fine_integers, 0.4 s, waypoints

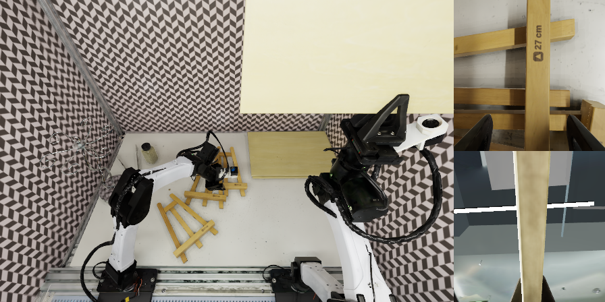R 140 -304 688, 5 -1 100, 100 0 -5, 9. L 371 -28 68, 12 -49 -87, -99 -3 -12, 58. Camera -110 -59 881, 63 1 -78, 0 -100 -1
14047,-30438,68838,-332,422,-15700,855,37052,-2812,6805,19804,-19786,6444,5768

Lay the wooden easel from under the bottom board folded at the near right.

14071,-30423,68818,-353,430,-15708,0,36648,-3397,4422,19687,-19556,5975,5786
